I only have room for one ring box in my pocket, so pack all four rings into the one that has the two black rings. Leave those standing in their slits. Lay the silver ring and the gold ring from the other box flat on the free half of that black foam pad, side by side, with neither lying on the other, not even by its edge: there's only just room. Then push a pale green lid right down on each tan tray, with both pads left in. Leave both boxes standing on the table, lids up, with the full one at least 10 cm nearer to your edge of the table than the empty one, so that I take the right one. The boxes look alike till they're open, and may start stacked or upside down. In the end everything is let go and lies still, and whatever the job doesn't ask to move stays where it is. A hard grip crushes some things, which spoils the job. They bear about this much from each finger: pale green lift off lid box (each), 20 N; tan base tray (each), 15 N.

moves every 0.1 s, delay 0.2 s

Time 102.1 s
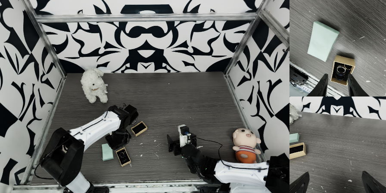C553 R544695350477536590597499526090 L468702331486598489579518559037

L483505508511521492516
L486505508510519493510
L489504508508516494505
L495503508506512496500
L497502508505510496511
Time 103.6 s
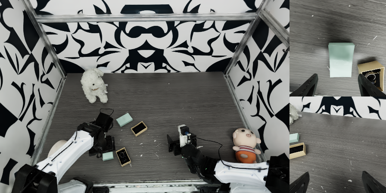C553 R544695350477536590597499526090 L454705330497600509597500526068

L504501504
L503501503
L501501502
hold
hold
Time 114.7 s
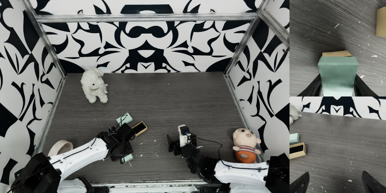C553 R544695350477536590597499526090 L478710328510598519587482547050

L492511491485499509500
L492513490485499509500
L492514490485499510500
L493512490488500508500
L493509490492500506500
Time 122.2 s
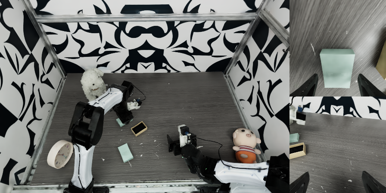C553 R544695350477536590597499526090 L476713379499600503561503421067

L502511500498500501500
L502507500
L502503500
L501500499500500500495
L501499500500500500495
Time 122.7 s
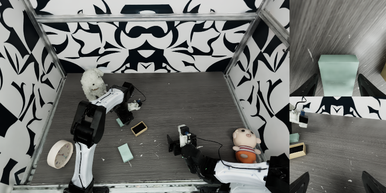C553 R544695350477536590597499526090 L476716379498600501561502421067

L501499499500500500494
L501499499500500500494
L501500499500500500494
L500500499500500500494
L500500499500500500494
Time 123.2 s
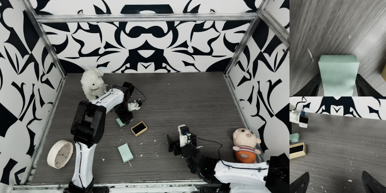C553 R544695350477536590597499526090 L476716379499600502561502421058

L500500499500500500494
L500500499500500500495
hold
hold
hold
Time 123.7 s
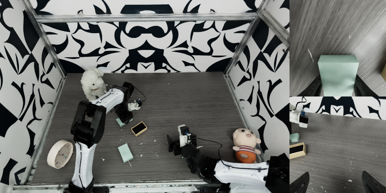C553 R544695350477536590597499526090 L476716379499600502561502421050

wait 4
L500485499
L500469499
L503456496
L506446495503500499500
L513452485510499500500
L520460477517498500500
L527473470522496501500
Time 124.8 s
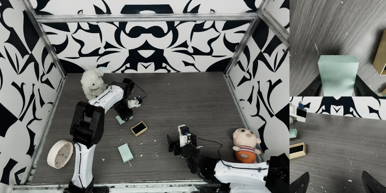C553 R544695350477536590597499526090 L478706379499600504561504421050

L531482474526495500500
L532487483528493499500
L529488490528492498500
L523486499525491497500
L519486503522492496500
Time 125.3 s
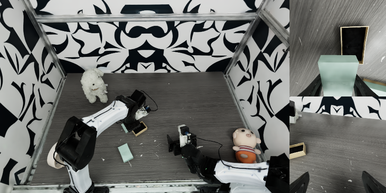C553 R544695350477536590597499526090 L488701362496597523559521422050

L517487504520492496500
L515489502518493497500
L514489501515494497500
L510488504513495497500
L505490508508496496500
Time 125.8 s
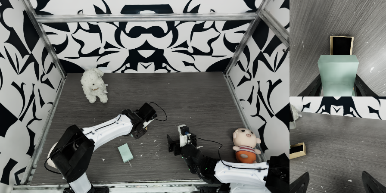C553 R544695350477536590597499526090 L495701357494591541561536430050

L503493509504497496500
L503496509501499496500
L504500508499500496500
L505502508497500496500
L506502507498501496500
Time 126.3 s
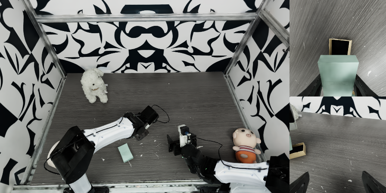C553 R544695350477536590597499526090 L496701357495589545563537432050

L508501506499501497500
L508498506501501497500
L508497506501501497500
L507497507501501497500
L507497506
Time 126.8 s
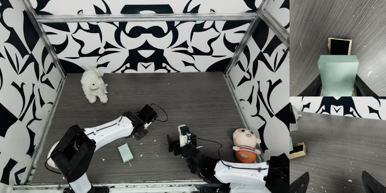C553 R544695350477536590597499526090 L496702357496591542564535432050

L506496506
L505496505
L502498503
L500500502
hold
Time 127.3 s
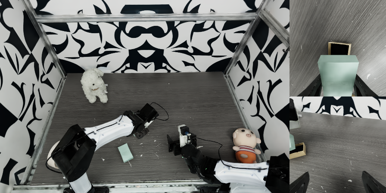C553 R544695350477536590597499526090 L497701358498590543564534431050

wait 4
L500505500500499501500
L500508501499499501500
L500511502499498502500
L499509502
L500507502
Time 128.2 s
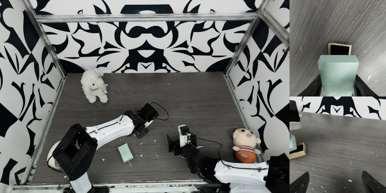C553 R544695350477536590597499526090 L498703359498591542564534431050

L500506502500498500500
L500506502
L499507501
L499506501499498501500
L498504501
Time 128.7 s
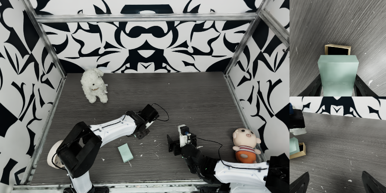C553 R544695350477536590597499526090 L498706359497591541564534431050

L498503501
hold
hold
hold
hold
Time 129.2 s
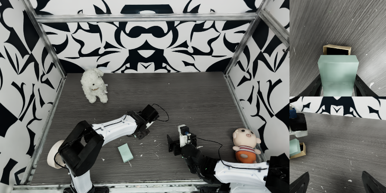C553 R544695350477536590597499526090 L498707360496591540564533431050

L499499503501499499500
L499499506
L499499508502499499500
L500499509503500498500
L502499508503500498500
L503500508503501498500
L502501506
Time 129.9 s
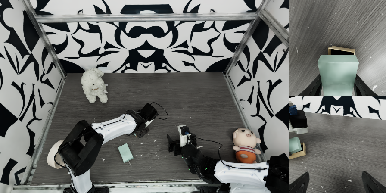C553 R544695350477536590597499526090 L497707362497591542566534433050

L502502505
L502504504497502500500
L502505504494502500500
L502506503490503500500
L500507500488503501500
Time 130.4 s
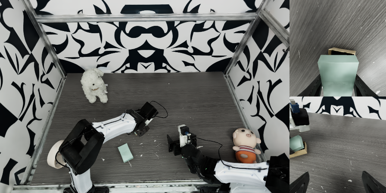C553 R544695350477536590597499526090 L498707365498590543567533433050

L499508496486504502500
L498509493485504502500
L498509491484504502500
L497509490484504502500
L497509490484504502500
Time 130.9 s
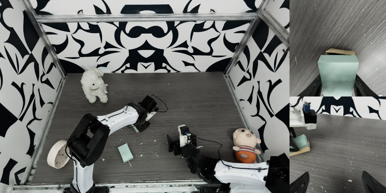C553 R544695350477536590597499526090 L499709369499595532567525430050

L497509489483504502500
L497511488483504502500
L496512487482505502500
L496514485482505502500
L496516485481505502500
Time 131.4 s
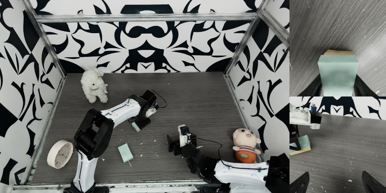C553 R544695350477536590597499526090 L500710371499598517566514426050

L496515484485504502500
L496515484489503502500
L496513485492503502500
L496514486493503502500
L496514486493503502500
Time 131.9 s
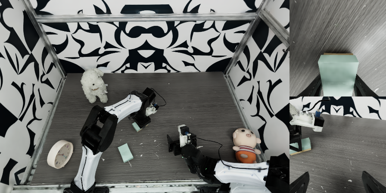C553 R544695350477536590597499526090 L500713371499600508564506424050

L496514486493502502500
L496514486493502502500
L496514486493502502500
L496514486493502502500
L496514486493502502500
L496514486494502502500
L496513487494501502500
L496512487494501502500
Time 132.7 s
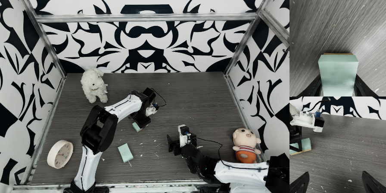C553 R544695350477536590597499526090 L500713371500600507564506423050

L495512487494501502500
L495506487494501502500
L495500487494501502500
L496500487494501502518
L496500486494501502518
L497500489495501502511
L498497493
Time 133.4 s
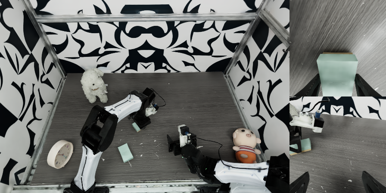C553 R544695350477536590597499526090 L499714370500600505564504423062

L499495496
L500495497
L500486498
L500477499
L498468500
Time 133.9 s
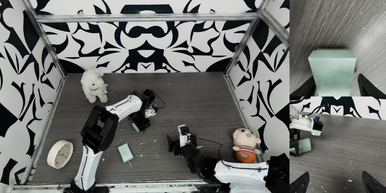C553 R544695350477536590597499526090 L498715368498600501564502423067

L496462500
L481457494502501499513
L467450488503501498513
L455446485504500498517
L449449482503500499511
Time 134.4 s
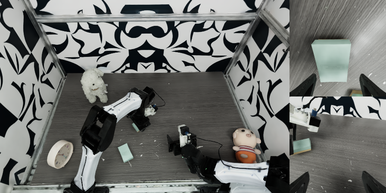C553 R544695350477536590597499526090 L496708366497600499563501422076

L466466486502501499506
L482482490
L494493494
L498496495
L499496497
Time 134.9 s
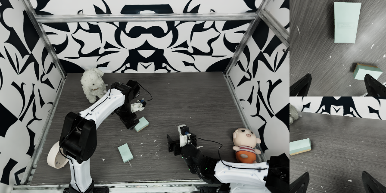C553 R544695350477536590597499526090 L482694363499600501564502423090

L499495497
L500494499
L500494500
L501496500
hold
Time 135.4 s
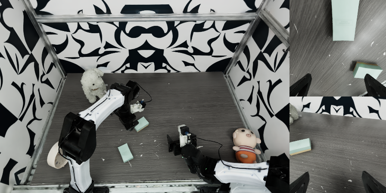C553 R544695350477536590597499526090 L482694362499600501563501423090

hold
hold
hold
hold
hold
